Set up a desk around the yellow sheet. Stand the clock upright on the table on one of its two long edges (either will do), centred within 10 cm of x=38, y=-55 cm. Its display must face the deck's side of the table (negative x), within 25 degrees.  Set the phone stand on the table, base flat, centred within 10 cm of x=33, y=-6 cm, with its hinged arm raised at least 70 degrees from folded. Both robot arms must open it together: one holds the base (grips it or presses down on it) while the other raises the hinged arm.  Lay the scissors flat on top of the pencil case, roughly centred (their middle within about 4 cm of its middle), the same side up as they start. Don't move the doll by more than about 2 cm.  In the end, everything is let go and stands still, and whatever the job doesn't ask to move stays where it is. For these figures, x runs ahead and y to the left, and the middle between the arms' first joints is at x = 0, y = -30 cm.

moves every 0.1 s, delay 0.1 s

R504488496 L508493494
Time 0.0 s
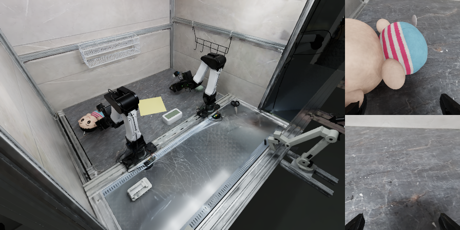C542 R501687550435548559568502573091 L382691447437556554564498577092

R508477493 L517487488
R517467492500506500500 L526472479
R525466494499511500500 L530462475500498500500
R533479496496517498500 L527464469498494498500
R538490498493521496500 L524476464495489493500
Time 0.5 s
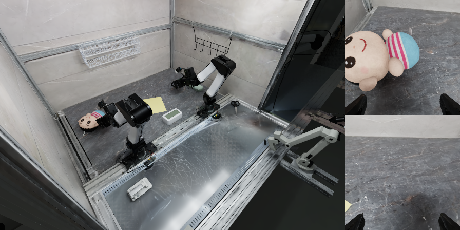C542 R506675548437545564572502569091 L389678441434550556564499577092

R541496500492525496500 L515493458492482488500
R543497501492528497500 L507496455492476487500
R543494502492531499500 L501498452493470486495
R544490503492532500500 L499498450494466487495
R544487502492534502500 L498498449495464486494
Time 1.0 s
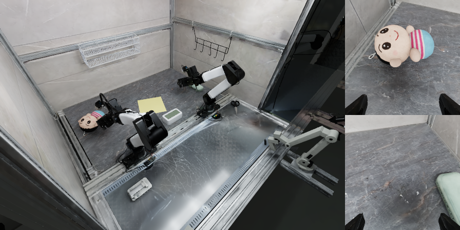C542 R522675547464554576591503541091 L393671426428561534541497591088

R546487501491535503500 L499497448496462486500
R546489498490535504500 L501496448498461485500
R547490497489535506500 L502496447499459485500
R547491495489535508500 L504498446500458483495
R547491494489536510500 L507497448502459483495
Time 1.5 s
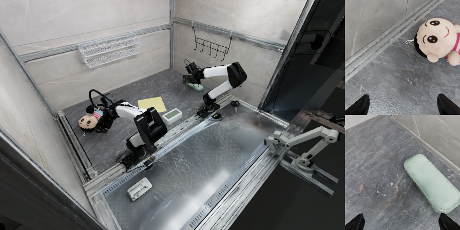C542 R537672546492564577599510502091 L392669410432574501497495600083

R545491493489535512500 L509497449504459483495
R542492492489534514500 L512498452506460483500
R540493492489533516500 L514498455508461483500
R535495490489531518500 L516499460511462483500
R531497490489528521500 L518501463514464484494
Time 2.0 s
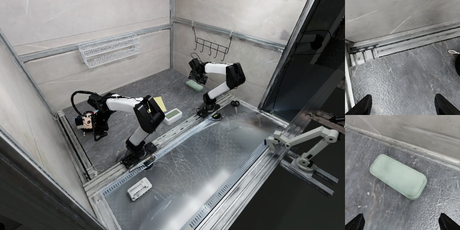C542 R553669545512573567588523458091 L392667392454586478447493584078

R527498490490527522500 L519502466517464484494
R524498490491525524500 L520502469519465486495
R520496491492524525500 L519501472521466487500
R519495492494523527500 L520501475522467490500
R517494492495522527500 L520500477523468491500
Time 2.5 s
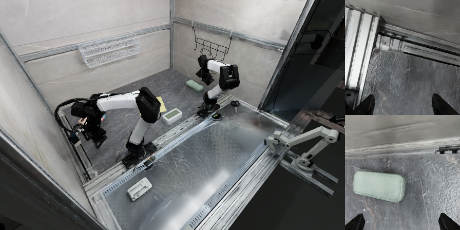C542 R565670543515583554561535429091 L395667378474594480415488551072

R516495492495521528500 L521500479524469494494
R514494493496520528500 L520500480525469496494
R514494493497520529500 L521499481525468498494
R513495493497520529500 L520498483525468500500
R513494491498520528500 L521498483524468501495
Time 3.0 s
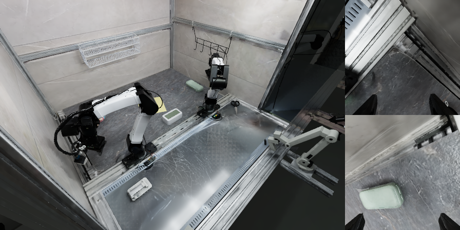C542 R578671540504589545515544411091 L402668363483598497402483498064

R513493491498520527500 L521497483523468503500
R514492488499521525500 L523497483521467503494
R515491487499523524500 L523496483519466504500
R516492484498524521500 L525496483516465503494
R517492482497526520500 L527496482514463502500
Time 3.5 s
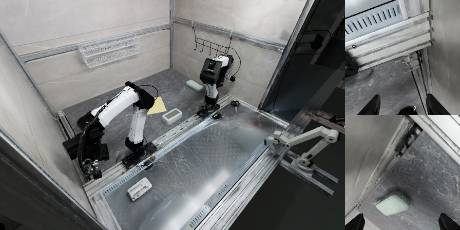C542 R589670535495590543471540413091 L412668351476597506415482450055

R517492479495527518500 L530497482513462500495
R517493477495528516500 L532497482513461499500
R517494475494529515500 L534498483513461499500
R516495474494530514500 L536499485513461499500
R516497473495531514500 L537502489512461500500
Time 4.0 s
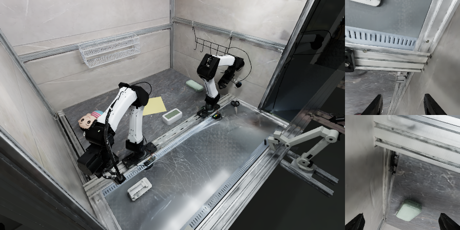C542 R600670526496592539434527430091 L425669339474597502451488414051

R517498472495532513500 L538504492512461500500
R517502471496533512500 L538507496511460501500
R518504471496533512500 L538510499511460501500
R518508471496533511500 L536515503510459502500
R519512470496533511500 L535518506510459502500
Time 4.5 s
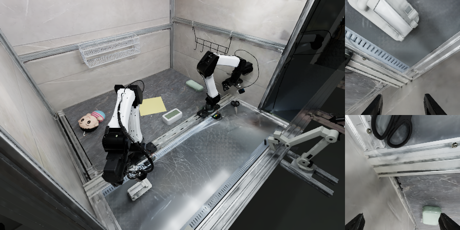C542 R609672515501594535408515464091 L442671333475597494501495400051

R520517470497534510500 L534521509508459502500
R520522469497534510500 L534521509506459502500
R519529467497534511500 L533522511504458502500
R519533466497534511500 L532522511503458502500
R511524477498524508500 L520515509503470502500
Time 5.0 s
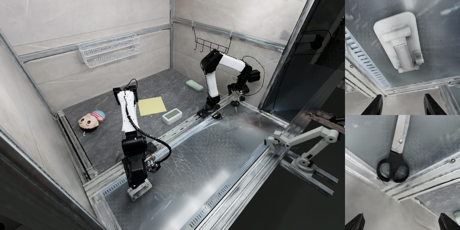C542 R619680502505595530400503507091 L456680335478597486551499414051

R504513489499513505500 L509508506503483502500
R498503497500506503500 L501503504503492502500
R495502499500503503500 L499502507504495502500
R493502500500502504500 L498503509505496502500
R492502500500502504500 L498503510505497502500
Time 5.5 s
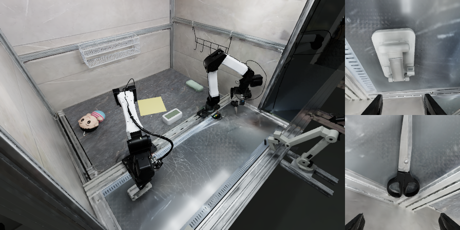C542 R622683500508595529402503518091 L459681334481596482562497421051

R492502500500501504500 L497503510505497502500
R492502500500500504500 L497502509504498502500
R493502500500500504500 L498502507503499502500
R494502500 L499501504
R496501500 L499500502
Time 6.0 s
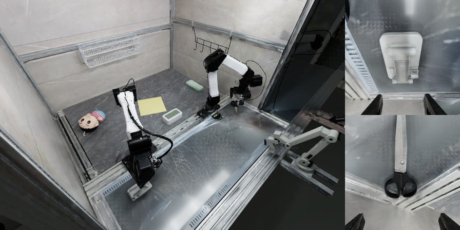C542 R621683500506596529402500519091 L459682336480597485565502424051

R498501500
hold
hold
hold
hold
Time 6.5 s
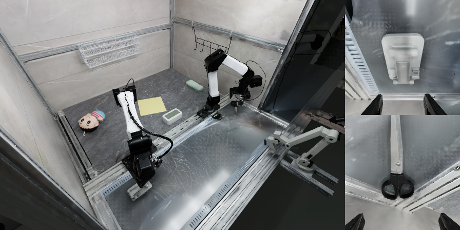C542 R620684500504596528402499519091 L459682337480597485565502424051

hold
R503507503 L499508499
R505514507 L499515499
R508524511 L499523498499500500495
R511529514500501497500 L501526495498499499495
R514527513500502496500 L502525492497499499500
R516524511500502495500 L502522491497499499500
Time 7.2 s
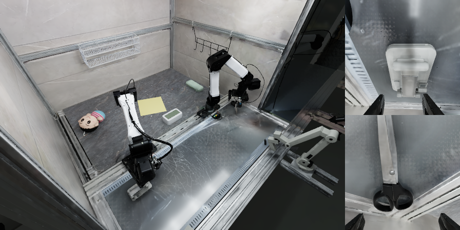C542 R619693503500596528402494519091 L457691339478597488565505424047

R517517508500502494500 L503516489496499499500
R515514507500502494500 L503513490496499499500
R512510505500501495500 L502510491497499499500
R510509504500501495500 L502509492
R509508503500501496500 L502508493
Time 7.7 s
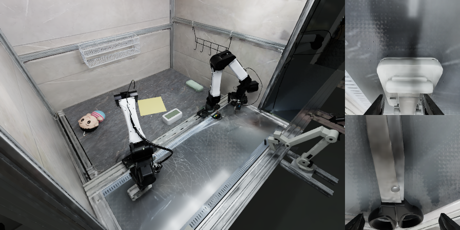C542 R622699505502596528402497520091 L458696338479597487565504424047

R507508503500500497500 L501508494
R505508502 L501505495
R503507502 L501505496
R501507501 L500504497
R500507501 L500504497
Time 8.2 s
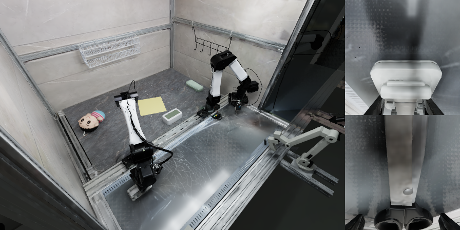C542 R624700506506596529402500521091 L458697337479597486565503424047

R499506501 L500504497
R499506501 L501504497
R499506501 L501504498
R499506500 L501504499
R498506500 L500504499
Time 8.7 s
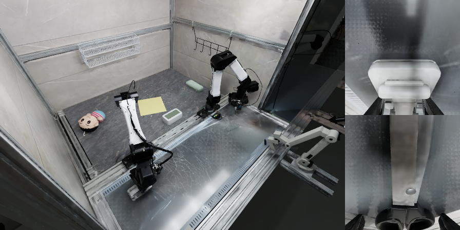C542 R624700506506596529402500520091 L458697337479597485565502424046

R498506500 L500504500
R498506500 L501504500
R498506500 L501504500
R498506500 L501504500
R498506500 L500504500
R498506500 L500504500
R498506500 L501504500
R498504500 L501504500500500499460
R498502500 L501504500500500499460
R498502500499500501460 L499504503502500500475
R498502500499500501460 L500504505502500500478
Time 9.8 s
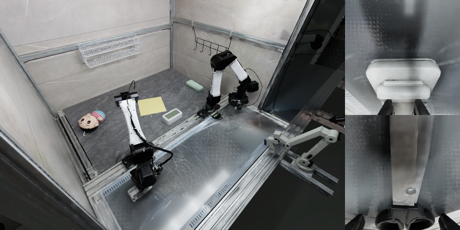C542 R624700506506595529402500520073 L458697335479596483565501424023

R498502500499500501460 L500504505502500499478
R498502500499500501460 L499504504502500499478
R498502500499500501460 L499504504
R498502500499500501460 L500504505
R498502500 L500504505
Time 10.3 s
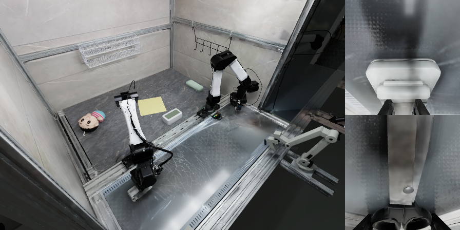C542 R624700506506595529402500521069 L458697335479596483566500424023

R498502500 L500504505
R498502500 L500504505
R498502500 L500504505
R498502500 L500504505
R498502500 L500504505
R498502500 L500504505
R498502500 L500504505
R498502500 L500504505
R498502500 L500504505
R498502500 L500504505
R498502500 L500504505
R498502500 L500504504
R497493499 L500492505
R496485499 L500479504502501500490
R495475500500497499490 L493466503502508499490
R495464501501493497490 L488454498500516499490
R499457505502488493490 L479453494498526498490
R503456507503484490490 L472457498499532499490
R500461510503479489490 L466464503500538499490
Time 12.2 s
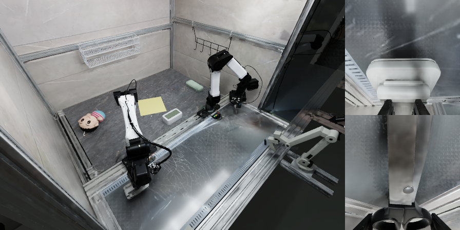C542 R621692506504596528401500514069 L453686334477596487549500413023

R496465511504476489490 L464467505499540500490
R495467514505473487490 L462471508498541500490
R496467515505471486490 L461472510498542501490
R497467515505469486490 L460473513496542501490
R497467515505469486490 L459474514495542502490
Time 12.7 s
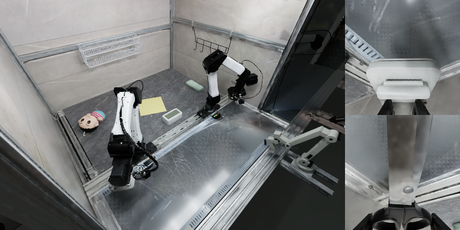C542 R617686508503595530401507488069 L439678336475597498504499400023

R496469514504468486490 L458477519494542503490
R494470514504468486490 L458478521493542504490
R494471514503468487490 L459480524492541505490
R494472513503468488490 L459480526490541506490
R493473512502468489490 L461481528490540507490
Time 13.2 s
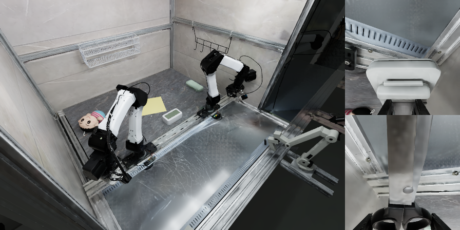C542 R612680512499595532415516450069 L421674345475596509446494416023

R491474511502468489490 L462483530490540507490
R490475510501468490490 L466486532492540507490
R490476508500468490490 L469488534493540507490
R490478506499468491490 L473488534493540506490
R489480504499469492490 L477488535493541506490
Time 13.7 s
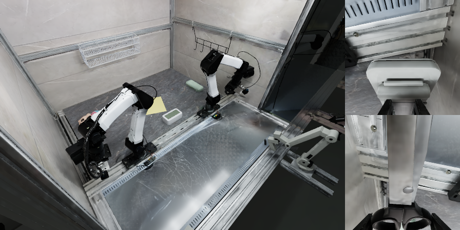C542 R607676514492595529437518424069 L409673358478596516413488452023

R488482502498469493490 L482488535494541505490
R488484502498469494490 L486488534494541504490
R488485501498468494490 L490488533494541503490
R488486501498469495490 L493488531494541502490
R487488500497469495490 L496489529494542501490
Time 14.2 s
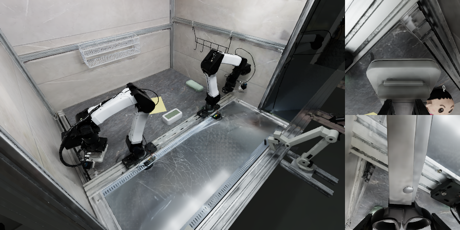C542 R601674515485597520470515406069 L403672374486596523401485504023

R487489499497469496490 L498489528494542500490
R487490499498469496490 L500489527494542500490
R488490498499469496490 L501489525494542500490
R488491499499469495490 L502489524494542499490
R488491499500469495490 L501490523495542499490
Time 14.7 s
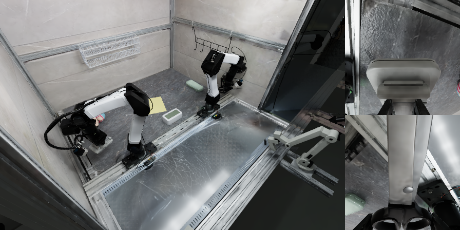C542 R594674514480598507511509401069 L403672388503598522420489559023

R488492500501470494490 L501490523495542499490
R488492499502470494490 L501490522495542499490
R488493500504470493490 L501490523495543499490
R487495500504470493490 L500491523495543499490
R487497501505471492490 L500493523495542499490
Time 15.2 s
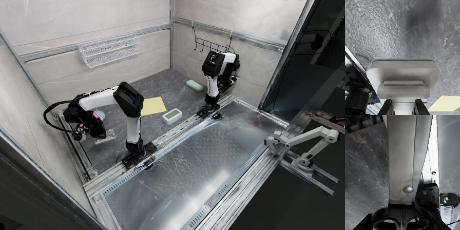C542 R589673515484599500548507412069 L403672399517598512463495593023

R488497503506471492490 L499493524496542499490
R490497506507472491490 L498494525496542500490
R491496509508472491490 L497495526496543500490
R491496512508472491490 L497497527497543500490
R490496513508472491490 L497498528497543500490
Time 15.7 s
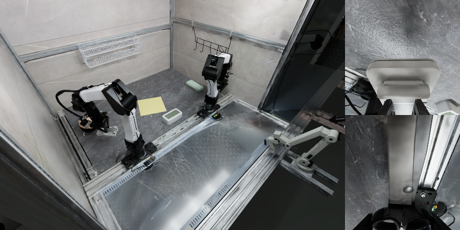C542 R583674516491600499574506433069 L403674411523597499510499599023

R490497512507472492490 L497499530497543500490
R489497511505472493490 L497500532497543501490
R489496510502473495490 L497501535498543501490
R488496509500473496490 L497503536499543501490
R489497509497474497490 L498504539499543502490
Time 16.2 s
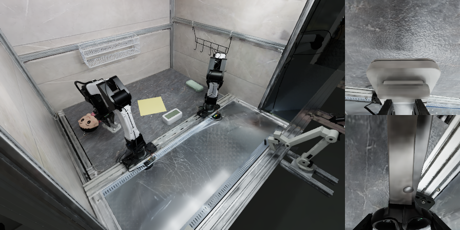C542 R577674519497600497595502467069 L404679427521596483564499577023

R489496510495473498490 L499506541500544502490
R489495513494474498490 L501507543500544502490
R489493517494474498490 L502509544500544502490
R488494523495474499490 L504511544501543503490
R488496527494474499490 L505512544501542503490
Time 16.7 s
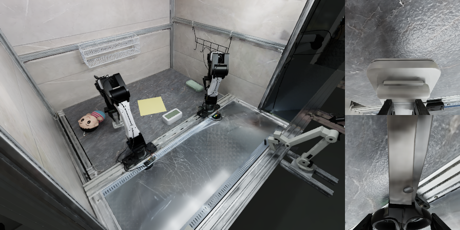C542 R571677523502599483600498501069 L408686444510596473595499532023

R488498533495474499490 L504514538501536503490
R487499538495474499490 L502515534502530503490
R485500545497475500490 L498515523502521503490
R483501549498476500490 L496514517502515503490
R482501552500477501490 L494511511501510503490
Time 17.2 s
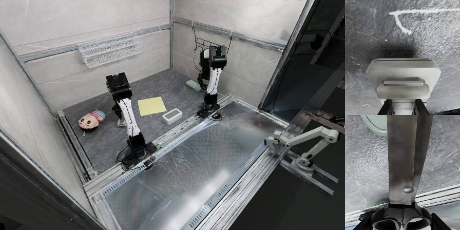C542 R565680537510596473595499532069 L411695455501596473600498498023

R481501553500477501490 L495510505500507502490
R480501553500479501490 L497509502500505502490
R479501552500479501490 L497507501499504502490
R486498533500485501490 L497503501500503502490
R494493515500491500490 L497503501500503501490
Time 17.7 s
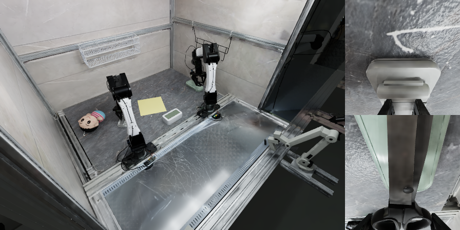C542 R556685557516595474584501555069 L411699456499596473600499495023

R501490502500495500490 L498503500
R502488501500497500490 L498503500
R501488501 L498503500499503501490
R501489501 L498503500499503501490
R500490501 L498502500499503501490
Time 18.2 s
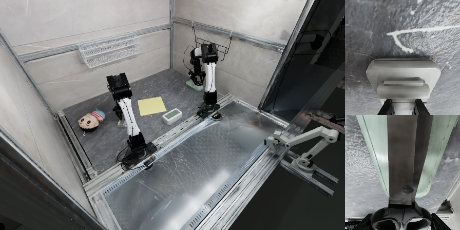C542 R556684558517595474582501557069 L411699456499596473600499495023

R501493500 L498502500
R501495500 L499502500
R500496500 L499502500
R500497501 L499502500
R500498501 L500502500
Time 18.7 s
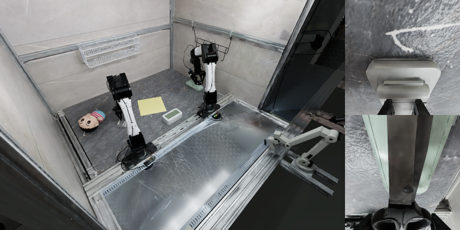C542 R556683557518595473581501558069 L410699456498596472600499492023

R500498502 L500502500
R500498501 L500502501
R499498501 L500502501
R499498501 L500502501
L500502501
L500502501
L500502501
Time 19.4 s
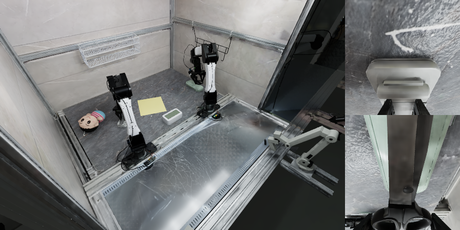C542 R556683558517595474581501558069 L410699456498596472600500492023

L500502501
R502508502501499500490 L500502500
R503516504 L500502501
R504524505500498500490 L500502501
R504530502499497500490 L500502501
R504531500498497500490 L500502501
R504531499497498499490 L500502500
R503528499497499499490 L500502501
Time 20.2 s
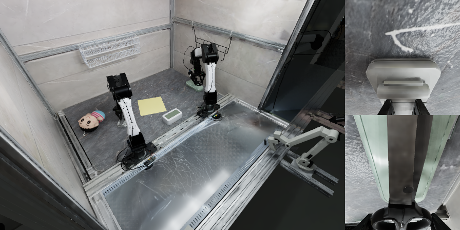C542 R556687560517596479580499561069 L410699456498596472600500492023

R503527498496499499490 L500502500
R503524496495499499490 L500502501
R504521495495500499490 L500502501
R504519494495500499490 L500502501
R504518493495500499490 L500502501
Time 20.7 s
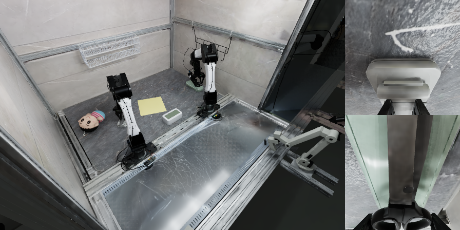C542 R556690561517597480579499561069 L410699456498596472600500492023

R504517493494500499490 L500502501
R503516493494500499490 L500502501
R503514494495500499490 L500502501
R502509495497500499490 L500502501
R501503498 L500502500
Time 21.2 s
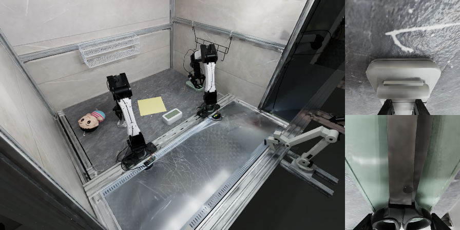C542 R557693559518595476579501561069 L410699456498596472600500492023

L500502501
L500502501
L500502501
L500502501
L500502501
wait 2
L500502501
L500502501
hold
R500501499500500500523 L500502501
R500502499500500500523
R500501499500500500521 L500502501
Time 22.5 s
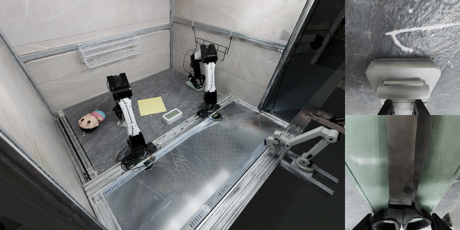C542 R557695558518595475579501561089 L410699456498596472600500492023

R499497503
R498496504 L500502501
R498496504
R498496504
R499496504 L500502501
R499496504
R499482503
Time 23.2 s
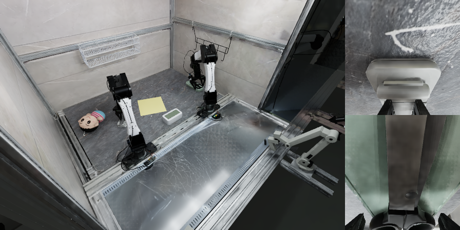C542 R557695559518595475579501561090 L410699456498596472600500492023

R499468501 L500502501
R489459490499501502495 L500502501
R480455477499503505495
R466460461498506508483 L500502501
R453465454499509511486
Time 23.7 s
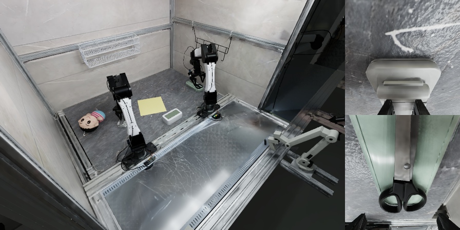C542 R554684558515596477580502560080 L410699456498596472600500492023

R444476446498511514479
R441487440496514515485 L500502501
R439492439495516516478 L500502501
R437493443497517517485
R435492447499518518479
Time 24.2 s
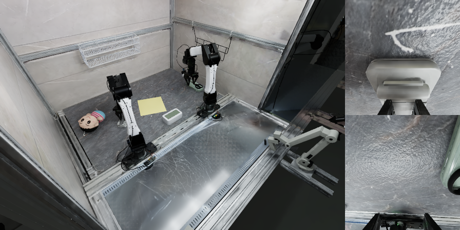C542 R532677537499597475584515552045 L410699456498596472600500492023

R434492449499518518486
R432492451499519519478
R432493452498519519485 L500502501
R432493452498519519482
R431492454498520520489
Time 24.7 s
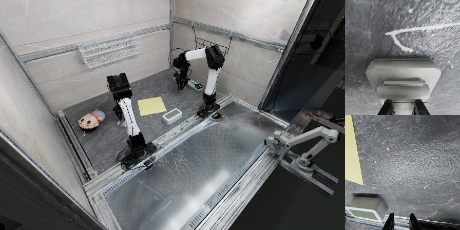C542 R511676518481595476587527542014 L410699456498596472600500491023

R430490455498520521490
R429489456498520521500 L500502501
R427488457498520522500
R426487458498520522500
R427487461499520522500
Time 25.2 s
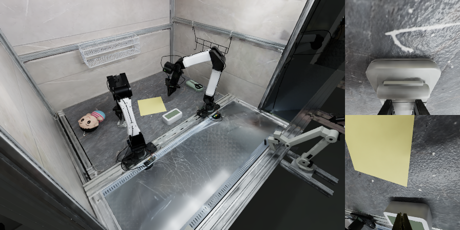C542 R486675494460590480585544528000 L410699456497596472600500491023

R427488463499520522500
R427495464499520521500 L500502501
R427498464499519522500 L500502501
R427499466499519523500
R426497467499518525500 L500502501
